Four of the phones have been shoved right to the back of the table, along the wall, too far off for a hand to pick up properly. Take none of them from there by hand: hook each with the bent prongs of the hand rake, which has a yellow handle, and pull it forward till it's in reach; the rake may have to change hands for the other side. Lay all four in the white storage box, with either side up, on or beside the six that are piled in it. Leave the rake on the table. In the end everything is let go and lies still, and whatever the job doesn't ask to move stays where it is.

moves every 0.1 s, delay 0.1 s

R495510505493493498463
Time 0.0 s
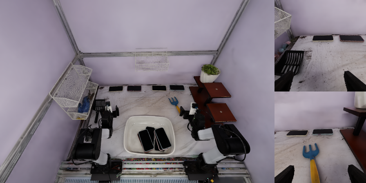C549 R592697382501518598600504499089 L439695383489524596599506510089

R490520509486486496463
R486529514480481494479
R483533516478478494500
R484539510480481495500
R487543503483485496500
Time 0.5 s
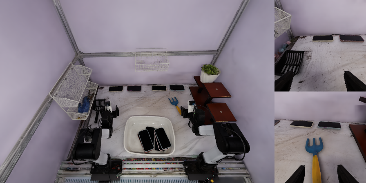C549 R588707387484538591598500518053 L439695383489524596599506510089

R491541498489490498500
R495533499495494499500
R498516503500497500500
R500501505504498500500
R501492505505499500500
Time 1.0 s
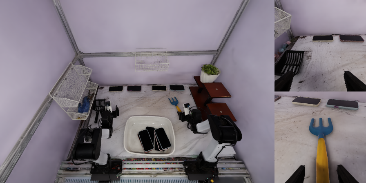C549 R586719385479548585597501524053 L439695383489524596599506510089

R501492504504499500500
R501495503
R501496502
R501496502
R501497502
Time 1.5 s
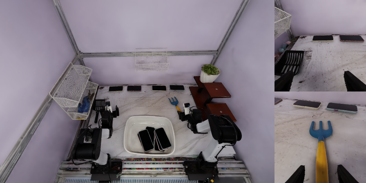C549 R587718386478545586597500524053 L439695383489524596599506510089

hold
hold
hold
R500508501
R500516501
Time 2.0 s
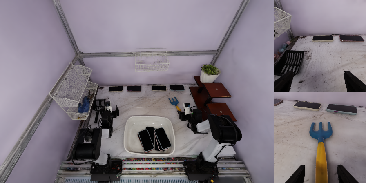C549 R587718386478545587597500524053 L439695383489524596599506510089

R500523501
R500523500
R500520501
R500519501
R500514500
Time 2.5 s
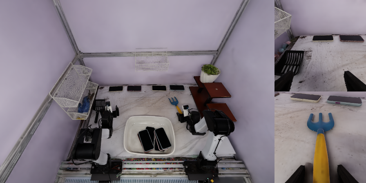C549 R587726387478544587597500525053 L439695383489524596599506510089

R500516497
R501510495496501500460
R501504493494501500460
R502505493494501500466
R502505493494501500478
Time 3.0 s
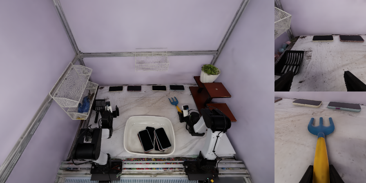C549 R586726388477541588597499526023 L439695383489524596599506510089

R502507494495501500478
R502507494495501500478
R502490492495502500490
R502473490495502500490
R500453491495502500490
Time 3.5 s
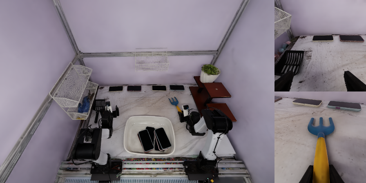C549 R586723387477543587597500526023 L439695383489524596599506510089

R497441495496503500490
R483450507492506499490
R468463519487509499490
R455480528482512499490
R454491529480515499490
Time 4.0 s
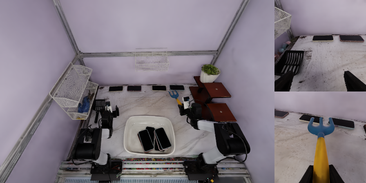C549 R576699392478545586597499525023 L439695383489524596599506510089

R460495530480519498490
R463499531480521498490
R464496530481521497490
R463492530483521497490
R470495531485519497490
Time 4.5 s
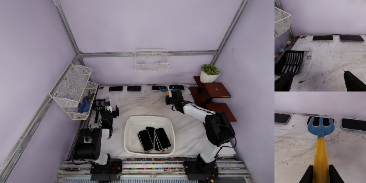C549 R554693408490562578599502511023 L439695383489524596599506510089

R477500532486517496490
R493512532489514496490
R503518532492511496490
R510521532494508496490
R512518537497506497490
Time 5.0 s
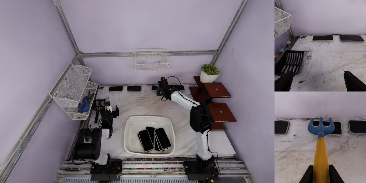C549 R545695423499571570600500501023 L439695383489524596599506510089

R510508528500505498490
R506502515501504498490
R501497504
R498494503
R498494504
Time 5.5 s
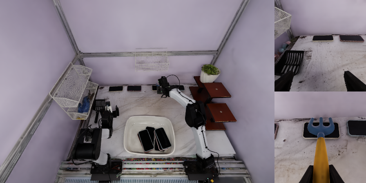C549 R548698429502572569600500497023 L439695383489524596599506510089

R498496503
R500496503
R501499502
hold
hold
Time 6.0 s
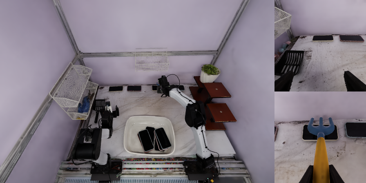C549 R549698430505571570600498495023 L439695383489524596599506510089

hold
R498498501
R498498501
R498498501
R499500500
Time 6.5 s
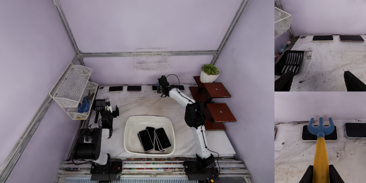C549 R549697431505571570600498495023 L439695383489524596599506510089

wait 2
R499507510496499501490
R499513520493498502490
R500523518492498501490
R502535505489497500490
R500500500500500500490
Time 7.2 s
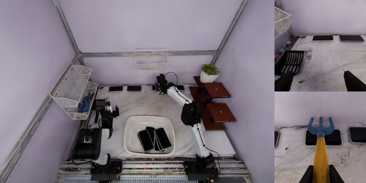C549 R546699436504572569600499496023 L439695383489524596599506510089

R500500500500500500490
R502492497
R505491499
R505491499
R504490499
R504490498
R505494498501500501490
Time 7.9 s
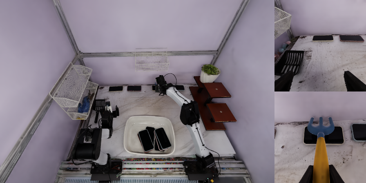C549 R546702436504573568600498496023 L439695383489524596599506510089

R506499497499500501490
R505498497
R505497498499499502490
R504496498
R504491500
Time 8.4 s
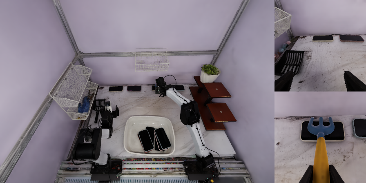C549 R546707435505575566600497496023 L439695383489524596599506510089

R503490500
R502491500
R502491499
R502490499
R502491499
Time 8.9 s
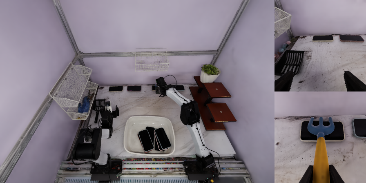C549 R547706435504575566600498496023 L439695383489524596599506510089

R501491499
R500494499
R499498499
R500502499
R500503499
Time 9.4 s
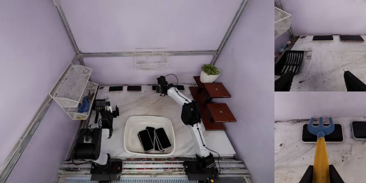C549 R547703435503575567600500497023 L439695383489524596599506510089

R500503499
R500503499
R500502500
R500502500
R500502500
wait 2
R500510500
R500519500498500499490
R500525493495500499490
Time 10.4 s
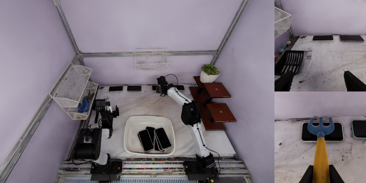C549 R548706434503576565600499497023 L439695383489524596599506510089

R500525489493500499490
R501525471487501500490
R501522454481501500490
R501518433475501501490
R503514418471502500490
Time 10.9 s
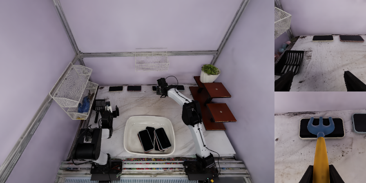C549 R549707429503579561600500495024 L439695383489524596599506510089

R501511410471502500490
R499507407472501500490
R498509407475501500490
R499510408479502500490
R500513411481502499490
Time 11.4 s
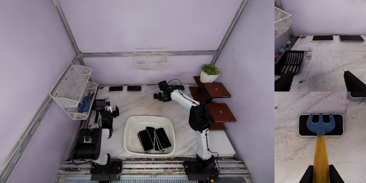C549 R549703401503590544600500494024 L439695383489524596599506510089

R501514413481502499490
R502514421483501498490
R503514427484500498490
R503514446486500498490
R503514463487500498490
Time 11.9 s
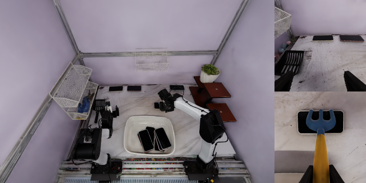C549 R548702377502594535600500495024 L439695383489524596599506510089

R503501487492500498490
R503489501496500498490
R504475514500499498490
R504467526504498499490
R522477536505499498490
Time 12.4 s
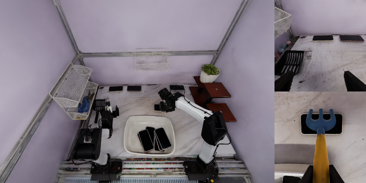C549 R547692379500593538600502496023 L439695383489524596599506510089

R539493539504500496490
R554510538503500495490
R556515540503499496490
R554517542505497497490
R552518543505496498490
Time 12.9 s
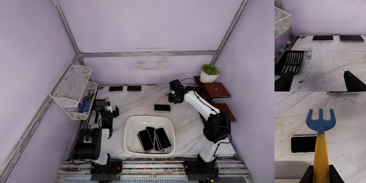C549 R571688395504588547600500491023 L439695383489524596599506510089

R551520544506495498490
R550521544506495499490
R543521547505495499490
R535520549505495499490
R519519553504495500490
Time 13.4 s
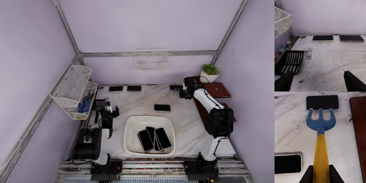C549 R593694410507586551599498490023 L439695383489524596599506510089

R507516555504495501490
R500515554503496501490
R499518552502497501490
R499518533
R500518515497498501490
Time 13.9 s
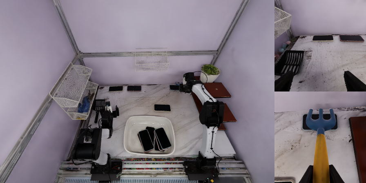C549 R594696429505582557600499493023 L439695383489524596599506510089

R500516502496499501490
R500512502497499501490
R500511504
R500511504
R500511503
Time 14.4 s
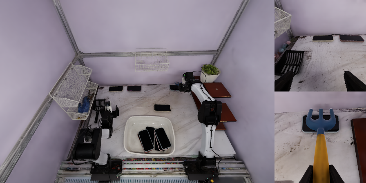C549 R594697429504583556600499494023 L439695383489524596599506510089

R500510501
R500506500
hold
R500498501
R500498501
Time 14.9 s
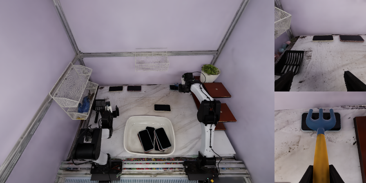C549 R594700429504584554600499494023 L439695383489524596599506510089

R500498501
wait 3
R501506509
R502513518
R503522517499500500490
R502531508495500500490
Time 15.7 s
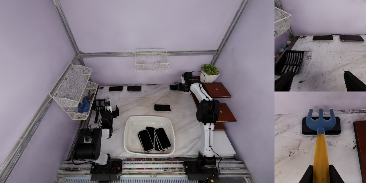C549 R594703434504583555600499494023 L439695383489524596599506510089

R501525499495499500490
R500512499
R499502499
hold
hold
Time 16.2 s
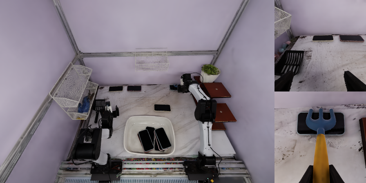C549 R594708434503585552600499495023 L439695383489524596599506510089

hold
R500507489495501501490
R500513479490502501490
R499512458485504501490
R498509440481506502490
R495506420478507502490
R492503407476507502490
R491505401475507502490
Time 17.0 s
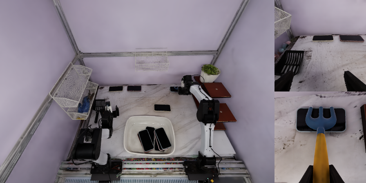C549 R594707421502589545600502491024 L439695383489524596599506510089

R492508399474507501490
R489511399474506501490
R488512398473506501490
R488513395472505501490
R488512394472504501490
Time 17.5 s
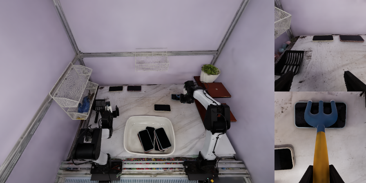C549 R590706395502595531599503486024 L439695383489524596599506510089

R489511398474502500490
R490510401475500500490
R494510422478500499490
R497509442481501499490
R500500470490501498490
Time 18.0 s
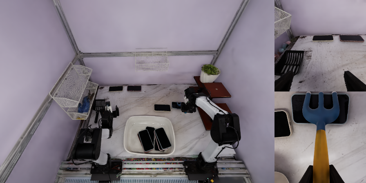C549 R587705375501598521599502486023 L439695383489524596599506510089

R502490489499501497490
R504478504508500496490
R505466519517500495490
R505468517515500495490
R504475514512500496490
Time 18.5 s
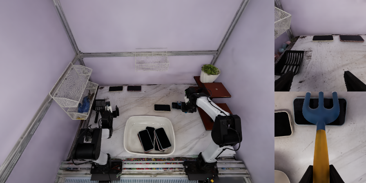C549 R588701377502596528599502486023 L439695383489524596599506510089

R502484507507500497490
R502489502504500497490
R501490501503500497490
R502490500503500497490
R501490500503500498490
